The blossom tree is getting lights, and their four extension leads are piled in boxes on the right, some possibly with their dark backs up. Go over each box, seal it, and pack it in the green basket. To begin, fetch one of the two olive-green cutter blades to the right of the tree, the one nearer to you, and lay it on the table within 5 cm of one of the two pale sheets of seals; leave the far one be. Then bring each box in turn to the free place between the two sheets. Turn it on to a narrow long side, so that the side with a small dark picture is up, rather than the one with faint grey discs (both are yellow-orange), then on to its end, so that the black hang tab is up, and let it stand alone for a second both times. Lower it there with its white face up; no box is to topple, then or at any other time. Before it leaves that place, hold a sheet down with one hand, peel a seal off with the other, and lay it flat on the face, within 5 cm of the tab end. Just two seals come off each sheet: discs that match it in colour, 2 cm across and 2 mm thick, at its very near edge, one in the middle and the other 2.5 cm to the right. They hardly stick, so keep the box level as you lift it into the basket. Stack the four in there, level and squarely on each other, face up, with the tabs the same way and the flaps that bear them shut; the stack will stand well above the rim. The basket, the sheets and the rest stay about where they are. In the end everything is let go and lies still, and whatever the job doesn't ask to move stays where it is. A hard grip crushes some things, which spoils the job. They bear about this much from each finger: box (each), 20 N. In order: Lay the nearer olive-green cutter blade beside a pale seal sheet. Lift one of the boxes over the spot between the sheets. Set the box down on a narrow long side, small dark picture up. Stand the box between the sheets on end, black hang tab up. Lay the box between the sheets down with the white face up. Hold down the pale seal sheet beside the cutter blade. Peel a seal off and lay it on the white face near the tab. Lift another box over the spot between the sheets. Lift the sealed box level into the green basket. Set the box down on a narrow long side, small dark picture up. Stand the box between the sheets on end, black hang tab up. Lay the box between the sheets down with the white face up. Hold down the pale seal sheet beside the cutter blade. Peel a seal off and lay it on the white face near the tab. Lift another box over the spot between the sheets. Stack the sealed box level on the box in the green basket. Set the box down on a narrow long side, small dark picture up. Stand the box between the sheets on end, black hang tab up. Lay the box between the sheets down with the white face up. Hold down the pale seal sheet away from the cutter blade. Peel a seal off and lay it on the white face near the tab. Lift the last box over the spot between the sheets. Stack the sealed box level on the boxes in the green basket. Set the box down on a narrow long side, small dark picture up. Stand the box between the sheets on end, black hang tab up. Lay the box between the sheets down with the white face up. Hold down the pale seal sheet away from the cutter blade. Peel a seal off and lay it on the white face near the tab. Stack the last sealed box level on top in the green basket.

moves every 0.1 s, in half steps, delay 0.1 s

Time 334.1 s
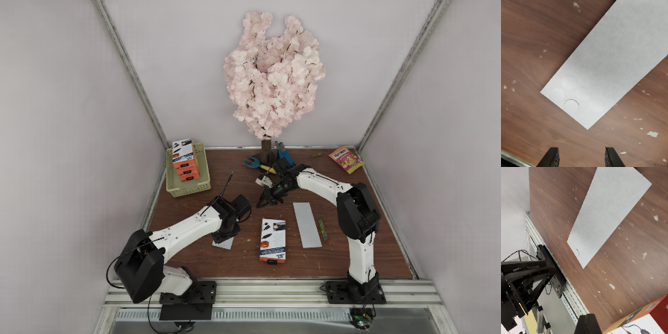C550 R501689354426561471556579525002 L470699327488599511587505549035

R415508492505488503500 L488564477477492474500
R422518488505486503500 L504568482482498478500
R433534482505480503500 L516560486490502482500
R441546475505476503500 L518550490493502485500
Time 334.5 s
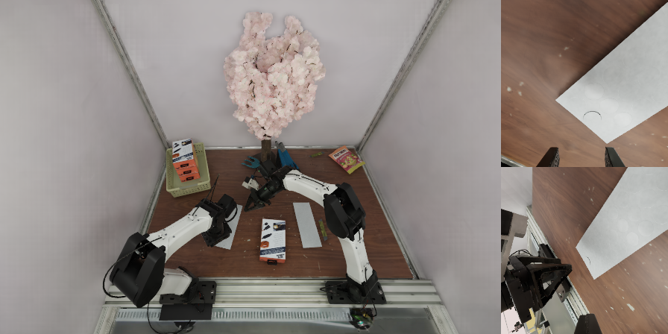C550 R489691350428560465553580529002 L464707325496600501583503555035

R446554470506472504500 L516536492494502489500
R449558462506468504500 L514526491493502492500
R453552461504466507500 L511520490491500492500
R457544466504468507500 L508518487489500493500
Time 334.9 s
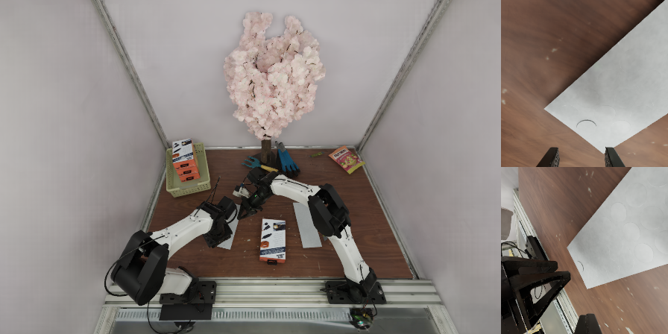C550 R482701345434562457551579535002 L465710326498600503584500555035

R465534470503474509500 L508518485490500495500
R473526475503478508500 L508516485490502495500
R478520478503482508500 L506514485492502494500
R476516485503484508500 L503510489494500496500
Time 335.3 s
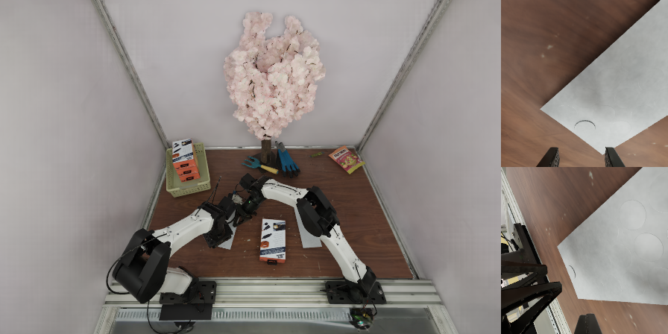C550 R478709341439562449546579541002 L466712325500600500584500554035

R480514484503486508500 L503504495
R480512485501488508500
R483508487500490506500
R482506489500490506500
